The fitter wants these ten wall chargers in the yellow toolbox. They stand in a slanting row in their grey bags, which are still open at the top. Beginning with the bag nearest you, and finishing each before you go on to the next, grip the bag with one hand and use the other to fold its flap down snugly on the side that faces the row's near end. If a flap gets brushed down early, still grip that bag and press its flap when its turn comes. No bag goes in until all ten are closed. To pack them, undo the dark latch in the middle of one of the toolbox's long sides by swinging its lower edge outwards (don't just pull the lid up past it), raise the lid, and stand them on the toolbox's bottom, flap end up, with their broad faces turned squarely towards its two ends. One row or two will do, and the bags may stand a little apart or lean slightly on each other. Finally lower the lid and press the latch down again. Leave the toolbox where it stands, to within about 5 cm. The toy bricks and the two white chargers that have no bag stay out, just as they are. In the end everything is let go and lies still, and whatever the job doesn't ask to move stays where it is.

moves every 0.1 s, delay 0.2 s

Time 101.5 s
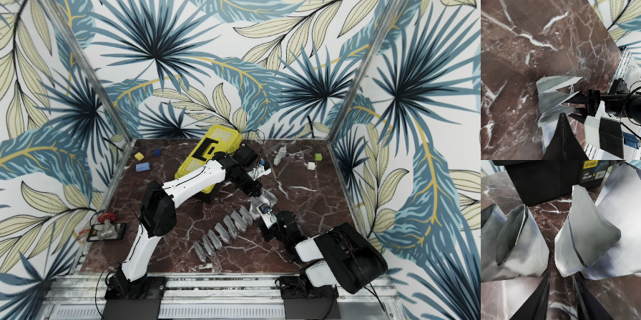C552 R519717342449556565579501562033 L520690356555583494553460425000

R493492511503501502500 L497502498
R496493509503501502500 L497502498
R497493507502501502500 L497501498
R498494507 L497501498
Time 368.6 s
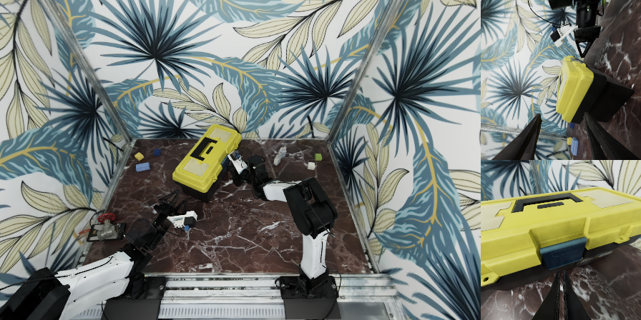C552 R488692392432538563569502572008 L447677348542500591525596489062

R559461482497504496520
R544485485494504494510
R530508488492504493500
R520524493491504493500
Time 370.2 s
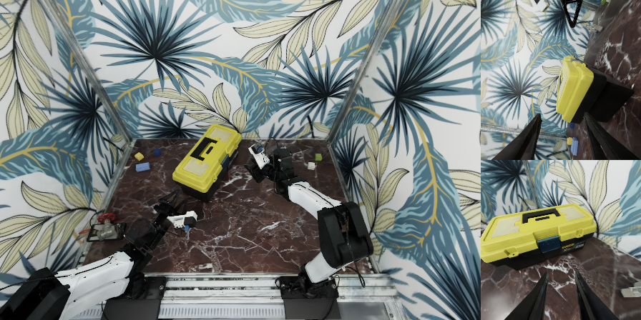C552 R508675386436539566572501569039 L447677348542500591525596489062

hold
hold
R499498501
R499498500
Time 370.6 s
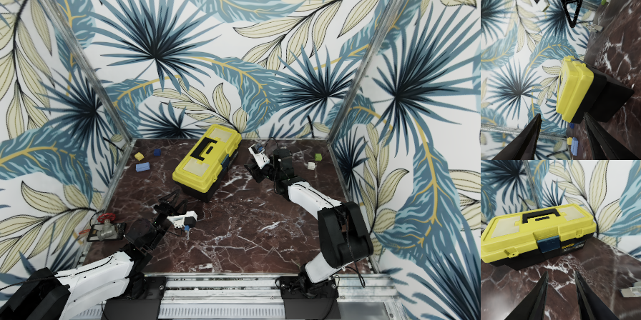C552 R508675386436539566572501569039 L447677348542500591525596489062

hold
hold
hold
hold
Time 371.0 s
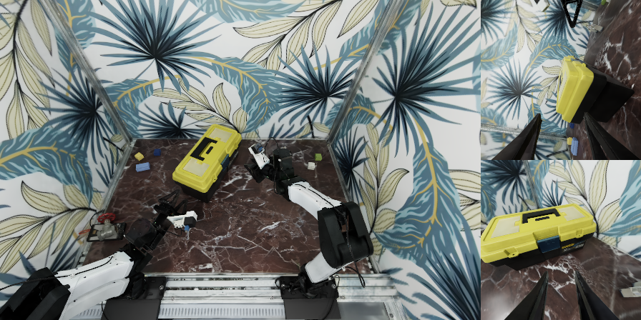C552 R508675386436539566572501569039 L447677348542500591525596489062

hold
hold
hold
hold
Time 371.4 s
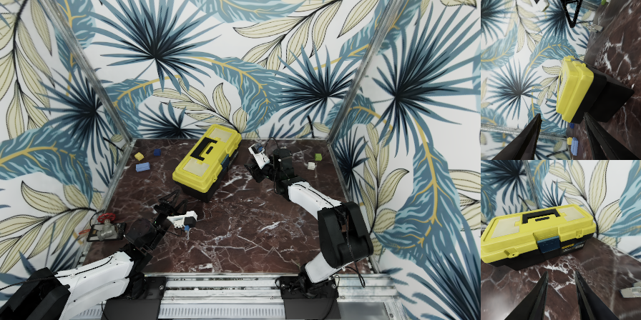C552 R508675386436539567572501569039 L447677348542500591525596489062

done
